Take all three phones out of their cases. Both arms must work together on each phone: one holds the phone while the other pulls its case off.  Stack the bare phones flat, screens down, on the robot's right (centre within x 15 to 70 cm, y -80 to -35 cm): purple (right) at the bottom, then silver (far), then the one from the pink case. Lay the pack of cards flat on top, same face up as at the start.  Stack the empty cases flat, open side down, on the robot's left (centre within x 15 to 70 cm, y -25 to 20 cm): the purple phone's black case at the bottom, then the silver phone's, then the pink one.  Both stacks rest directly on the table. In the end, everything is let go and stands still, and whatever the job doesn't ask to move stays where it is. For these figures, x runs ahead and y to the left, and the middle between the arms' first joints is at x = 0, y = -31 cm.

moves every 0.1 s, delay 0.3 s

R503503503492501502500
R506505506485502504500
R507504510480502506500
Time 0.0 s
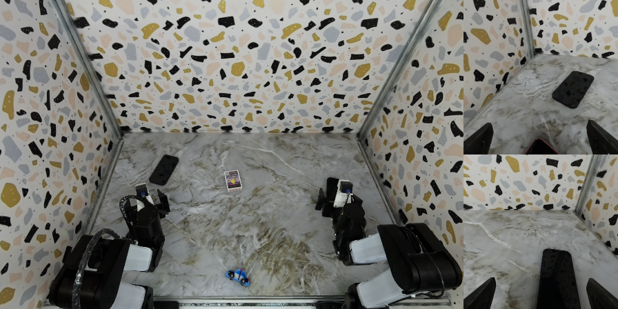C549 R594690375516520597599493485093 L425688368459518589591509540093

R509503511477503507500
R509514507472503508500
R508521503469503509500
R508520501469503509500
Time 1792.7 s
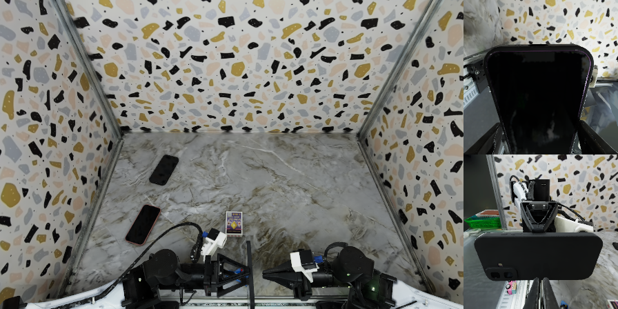C549 R519659294400503499499502600004 L511660294600501501501400501074

R493487502502502506500 L500498500
R494488501502501505500 L500497500
R496489502502501505500 L500498500
R499488502502501505500
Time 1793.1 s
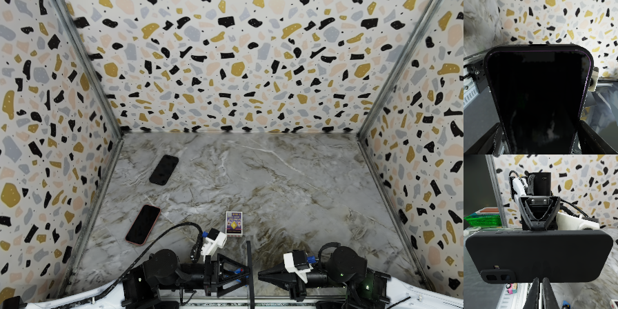C549 R517660294400504499499502600004 L511660294600501501501400501074

R500488501502501505500
R500489501502501505500
R500490501502501505500
R500492501501501504500
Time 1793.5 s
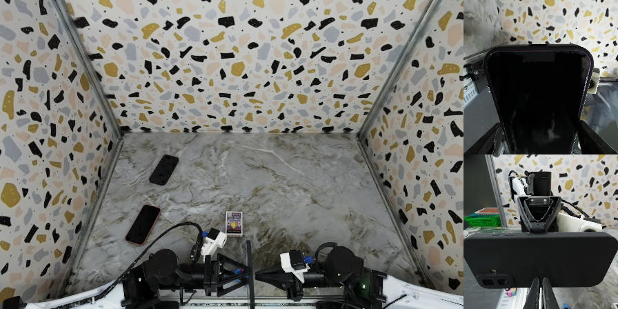C549 R515660294400504498499502600004 L511659294600501501501400501074

R501495500
hold
hold
R500503500
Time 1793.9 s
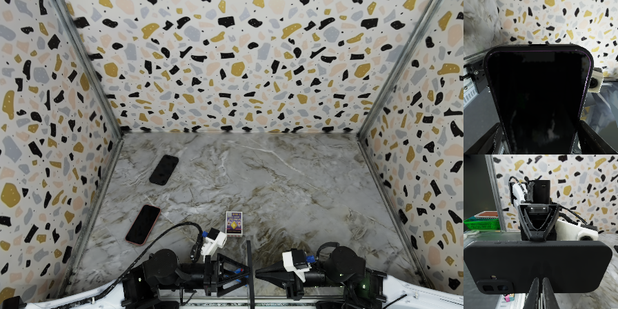C549 R515658294400500499499501600004 L511659294600501501501400501074

R500503500
R500503500
R500503500
R500503500
R500503500
R500503500
R500503500
R498502500
R495501500
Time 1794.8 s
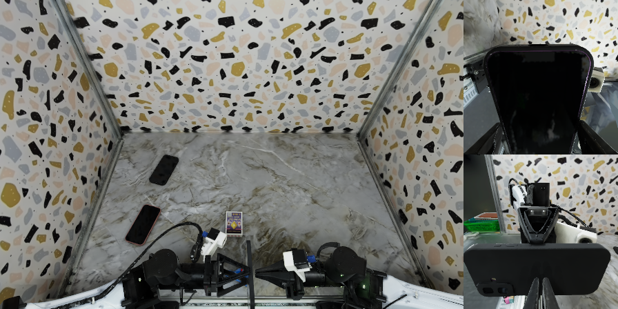C549 R515657294400500500500501600004 L511659294600501501501400501074

R493499499
R492497500
R495494501
R497490502
R498489501502501503500
R499488501502500503500
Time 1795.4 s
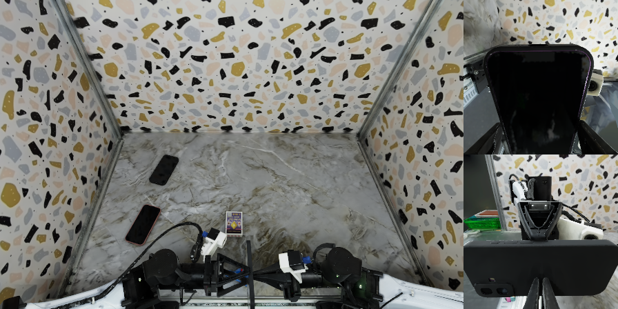C549 R513660294400502499499502600004 L511659294600501501501400501074

R499489501501500503500
R499489501
R499491500
R499493500
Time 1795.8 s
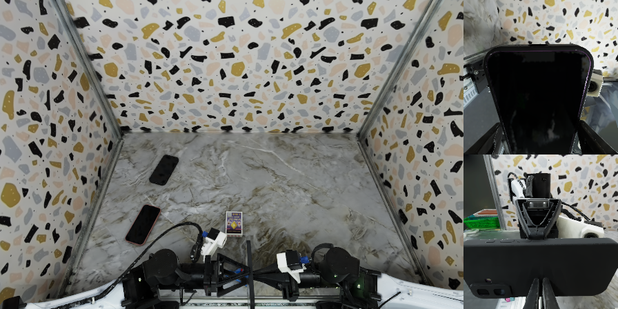C549 R513660294400503499499502600004 L511659294600501501501400501074

R499496500
R500496500
R500497500
R500498500
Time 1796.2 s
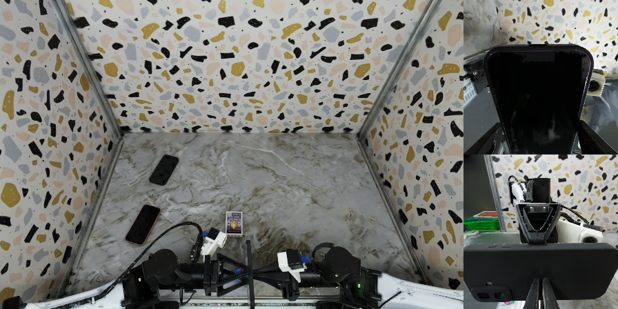C549 R513658294400501499499502600004 L511659294600500501500400501074

R500498499
R500498500
R500498500
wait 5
R499498500 L502502500
R498498500 L502502500
R498498500 L502501501
R499497500 L502502501
R499497500 L502503500
R499497500 L502503501
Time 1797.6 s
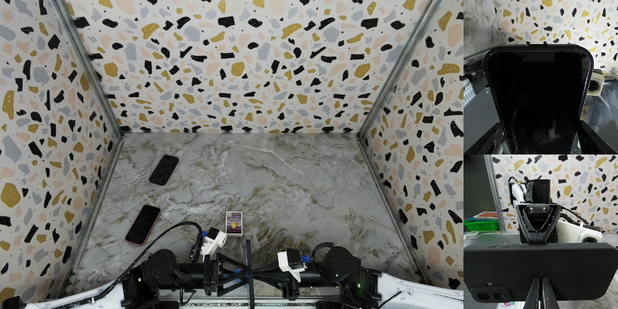C549 R513658294400501499499501600004 L511658294600500501500400500074

R499497500 L502503501
R499497500 L502503500
R499497500 L502503500
R499497500 L502503500
R499497500 L502503500
R499497500 L502503500
R499497500 L502503500
R499497500 L502503500
R499497500 L502503500
R498497500 L503503500
R497497500 L504503500
R497497500 L504503500
R498497500 L504503500
R498497500 L504503500
R498497500 L504503500
R498497500 L504503500
R498497500 L503503500
R498497500 L503503500
R497497500 L504503500
R498497500 L504503500
R498497500 L504503500
R498497500 L503503500
R498498500 L503503500
R498497500 L504503500
R497497500 L505503500
R496497500 L505503500
R496497500 L505503500
R496497500 L505503500
R496498500 L505503500
R496498500 L505503500
R496498500 L505504500
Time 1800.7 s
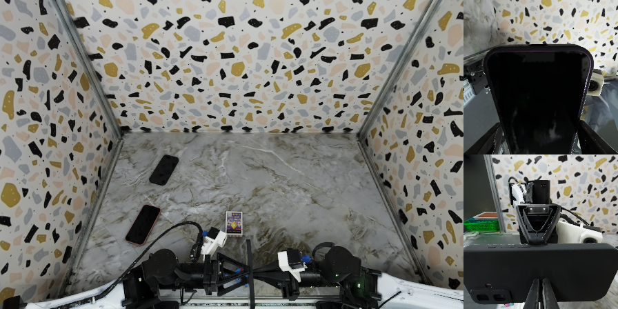C549 R513657294400500499499501600004 L511658294600499501499400500074

R496498500 L505504500
R496498500 L505504500
R496499500 L505504500
R496499500 L505504500
R496499500 L505504500
R496499500 L505504500
R496499500 L505504500
R496499500 L505505500
R495499500 L506505500
R494499500 L507505500
R494499500 L507505500
R494500500 L507505500
R494500500 L507505500
R494501500 L507506500
R494501500 L507507500499500503490
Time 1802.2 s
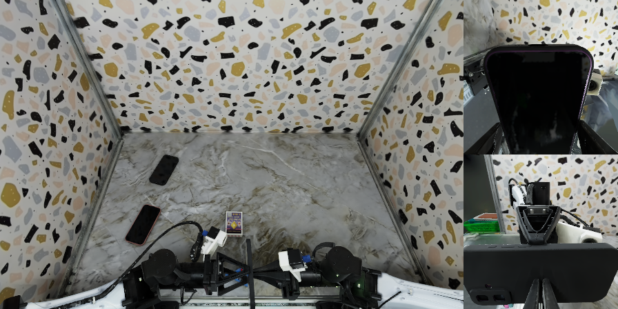C549 R513657294400499500499501600004 L511657294600498501498400500074

R494502500 L507507500499500503490
R494502500 L507508500499500503490
R494503500 L507508500498500504490
R494504500 L507510500498500504490
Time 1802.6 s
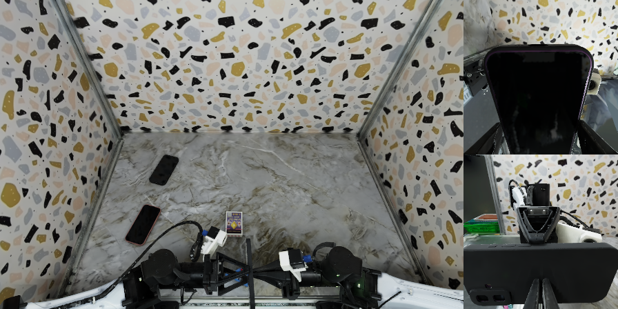C549 R513656294400498500500500600004 L511657294600497501497400499074

R494505500 L507510500498500505490
R494505500 L507511499498500505490
R494506500499500497500 L507511500498500505490
R494506500499500497500 L507511500498500505490
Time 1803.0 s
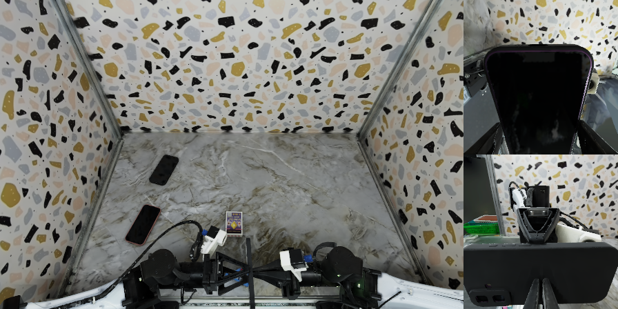C549 R513655294400497500500500600004 L511656294600496501496400499074

R493506500499500497500 L508512499498500505490
R492506500499500497500 L509512500498500505490
R492506500499500497500 L509512500498500505490
R492507500499500496500 L509512499498501505490
R492507499499500496500 L509512499498501505490
R492507500499500497500 L509512499498501505490
R492507500499500497500 L509512499498501505490
R492507500499500496500 L509512499498501505490
R492507500499500496500 L509512499498501505490
R492507500499500496500 L509513499498501505490
R492507500499500496500 L509513499498501505490
R492507500499500496500 L509513499498501505490
R492508500499500496500 L509513499498501506490
R492508500499500496500 L509513499498501506490
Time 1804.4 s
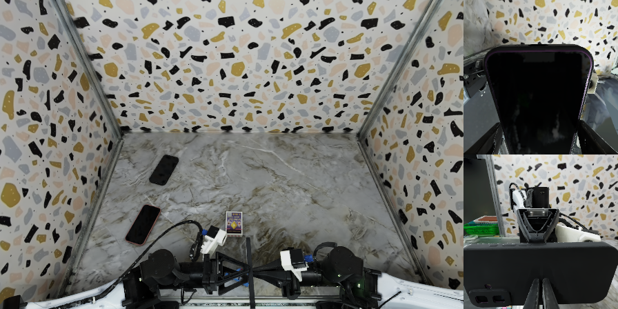C549 R513655294400496500500500600004 L511655294600495501495400498074

R492508500499500496500 L509513500498501506490
R492508500499500496500 L509514499498501506504
R492508500499500496500 L509514499498501506500
R492509500499500496500 L509514499497501506500
R492509500499500495500 L509514499497501506500
R492510500499500495500 L509515500497501506500
R492511500499500495500 L509516499497501507500
R492511500499500495500 L509516499497501507500
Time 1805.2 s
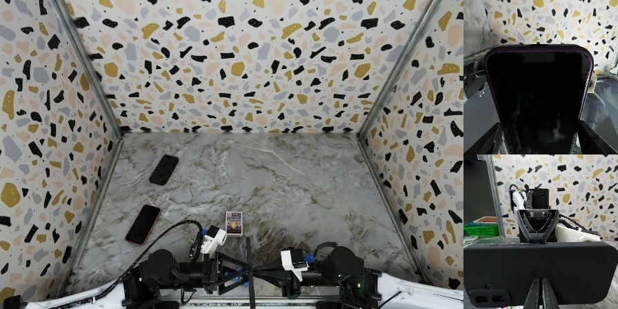C549 R513654294400495500500499600004 L511655294600494501494400498074

R492511500498500494500 L509517499497501507500
R492512500498500494500 L509517499497501507500
R491512500498500494500 L509517500497501508500
R492513500498500494500 L509518499497501508500
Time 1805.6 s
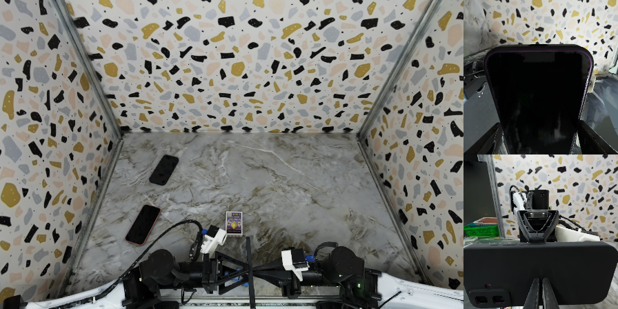C549 R513654294400495500500499600004 L511654294600494501494400498074

R492513500498500494500 L509518499497501508500
R492513500498500494500 L509518500497501508500
R492513500498500494500 L509518500497501508500
R492514500498500494500 L509519499497501508500
R491514500498500493500 L509519499496501509500
